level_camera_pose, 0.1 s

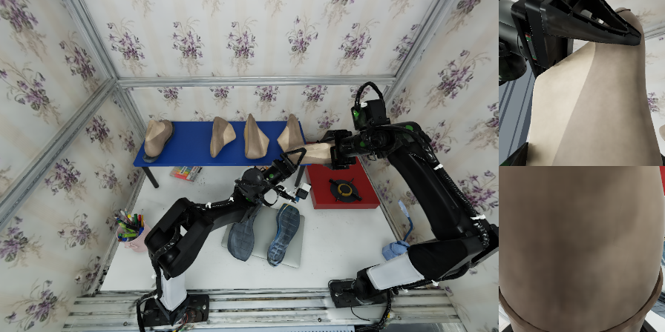R 257 479 463, -33 78 52, 10 58 -81, 77. L 163 464 436, 79 -32 52, 5 88 47, 86. Camera 789, 1 76 65, 100 -1 0
R564620366467578552510558419077 L541616359579468552505588547086

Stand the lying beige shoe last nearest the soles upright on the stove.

R564620366468579553510558419035 L541616359579468552505588547044
